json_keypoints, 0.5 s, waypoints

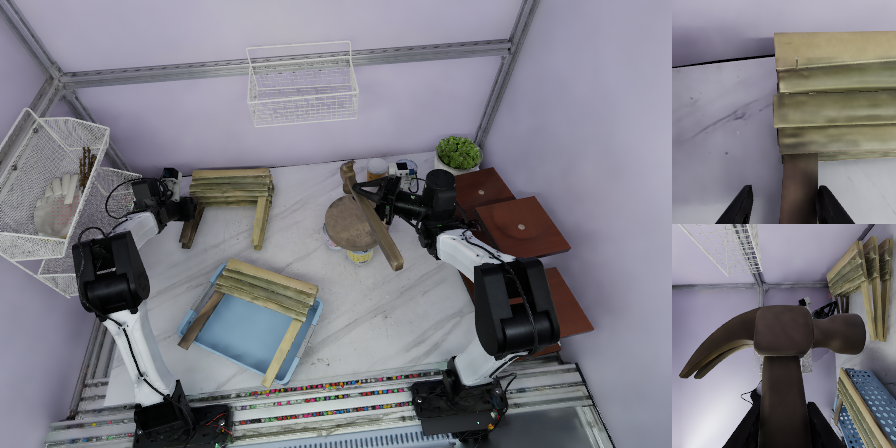R 404 -129 272, 46 89 -3, -3 -2 -100, 27. L 592 361 62, 72 -14 -68, -16 -99 3, 42. Camera -121 -43 913, 57 -3 -82, -10 -99 -3
{"right": {"points": [349.0, -235.3, 275.8, 404.5, -128.0, 295.3, 403.1, -129.2, 248.0]}, "left": {"points": [505.0, 377.9, 143.1, 586.7, 330.7, 62.8, 596.9, 391.8, 61.1]}}

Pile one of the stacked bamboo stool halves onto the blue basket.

{"right": {"points": [349.0, -235.5, 275.9, 404.1, -128.6, 281.7, 403.5, -129.0, 261.7]}, "left": {"points": [500.5, 374.2, 134.0, 578.9, 323.6, 52.2, 591.0, 385.7, 49.8]}}
